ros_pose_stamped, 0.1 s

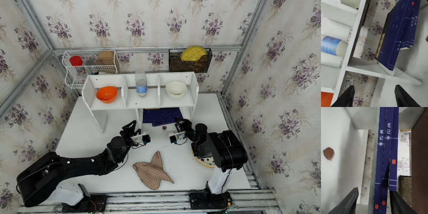R 389 -165 122, 78 61 -13, 10 8 99, 46. L 321 58 189, 93 -37 -9, -21 -30 -93, 58. Camera -144 -63 876, 66 -1 -75, -2 -100 -1
right_pose: {position: {x: 0.3891, y: -0.1655, z: 0.1219}, orientation: {x: 0.332, y: 0.675, z: 0.591, w: 0.291}}
right_gripper: {position: 0.0464}
left_pose: {position: {x: 0.3205, y: 0.0576, z: 0.1888}, orientation: {x: -0.520, y: 0.527, z: -0.615, w: 0.272}}
left_gripper: {position: 0.0578}

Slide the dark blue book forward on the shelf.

right_pose: {position: {x: 0.3954, y: -0.1859, z: 0.1209}, orientation: {x: 0.351, y: 0.666, z: 0.586, w: 0.300}}
left_pose: {position: {x: 0.3234, y: 0.0518, z: 0.1698}, orientation: {x: -0.428, y: 0.573, z: -0.618, w: 0.326}}
left_gripper: {position: 0.0526}
